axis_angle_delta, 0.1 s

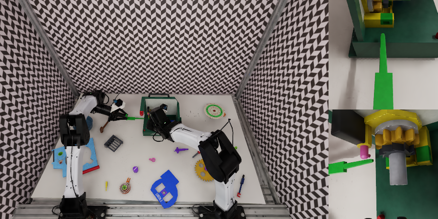R 415 16 115, 62 39 -68, -4 -85 -53, 20. L 492 179 79, 1 -85 -52, -100 -1 0, 21. Camera -109 -52 870, 64 0 -77, 0 -100 0

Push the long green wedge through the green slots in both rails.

right position: 0.1 0.0 -0.4; rotation: -0.70 0.29 -0.65 1.5; gripper: 2.0
left position: 0.0 -0.4 -0.1; rotation: -0.90 0.41 0.11 1.6; gripper: 0.0
